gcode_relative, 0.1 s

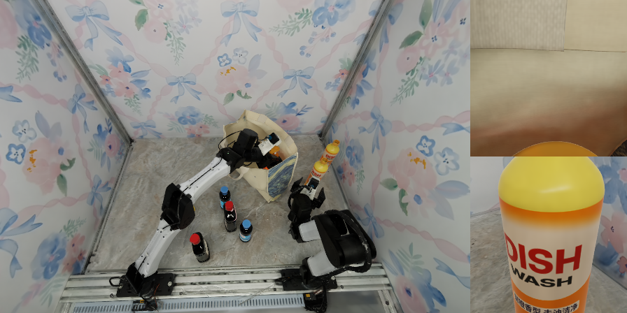R 336 -371 138, 81 -57 -11, -58 -82 1, 87. L 441 -214 217, 27 -86 -43, -96 -29 0, 34. Camera -90 -32 918, 61 -1 -80, -3 -100 -1

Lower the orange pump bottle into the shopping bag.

T1 G91 G1 X0.0 Y0.0 Z0.0 A0.0 B0.0 C0.0 S87.6
T2 G91 G1 X0.0 Y0.1 Z0.6 A0.0 B0.0 C0.0 S0.0
